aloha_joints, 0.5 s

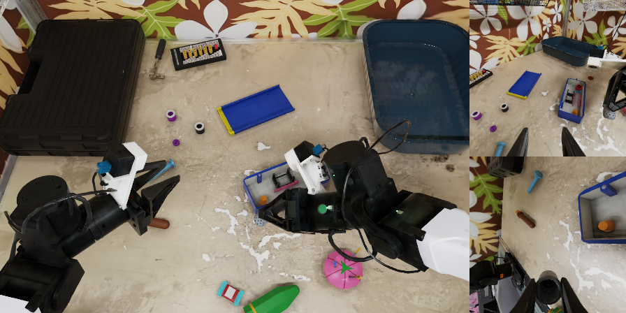R joints 39 81 39 -2 -32 45, 224 -9 110, 13 79 -60, 19 -62 -76, 26. L joints -10 45 16 14 33 7, 264 162 184, 69 -69 -23, -70 -71 2, 34. Camera 18 24 703, 47 5 -88, 3 -100 -4
[-0.175, 0.786, 0.278, 0.248, 0.583, 0.131, 0.36, 0.675, 1.422, 0.688, -0.036, -0.554, 0.791, 0.28]

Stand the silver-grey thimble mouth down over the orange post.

[-0.422, 0.830, 0.361, 0.203, 0.516, 0.141, 0.36, 0.590, 1.440, 0.649, 0.197, -0.782, 0.917, 0.22]
